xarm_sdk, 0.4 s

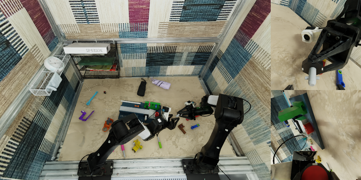R 314 -255 67, 7 93 -37, -37 -32 -87, 36. L 281 -200 77, 51 -85 -14, -71 -50 50, 53. Camera -109 69 863, 63 0 -78, -2 -100 -1
right.set_servo_cartesian([314.5, -255.0, 67.1, -113.2, 18.9, -12.1])
right.set_gripper_position(340)
left.set_servo_cartesian([281.3, -200.0, 76.6, 105.8, -58.9, 17.3])
left.set_gripper_position(502)

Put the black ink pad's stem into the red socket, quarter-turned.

right.set_gripper_position(290)
left.set_servo_cartesian([295.1, -165.1, 97.2, 116.0, -63.6, 4.6])
left.set_gripper_position(503)
